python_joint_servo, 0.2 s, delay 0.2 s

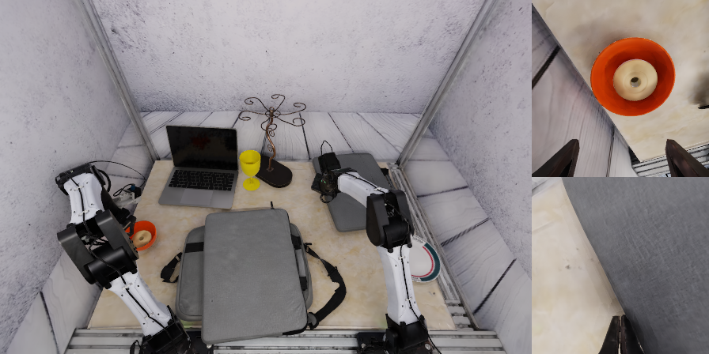R joints 15 137 108 -31 5 36, 563 -172 29, 51 4 -86, -32 -92 -23, 0. L joints 35 114 104 -80 0 61, 304 527 139, -1 0 -100, -43 -91 0, 75. Camera -128 63 876, 66 0 -75, 0 -100 1
right.servo_j([0.265, 2.391, 1.887, -0.545, 0.091, 0.629])
right.gripper.move(0.000)
left.servo_j([0.619, 1.989, 1.810, -1.398, -0.006, 1.066])
left.gripper.move(0.075)

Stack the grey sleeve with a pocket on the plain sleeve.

right.servo_j([0.207, 2.396, 1.866, -0.562, 0.135, 0.645])
left.gripper.move(0.076)
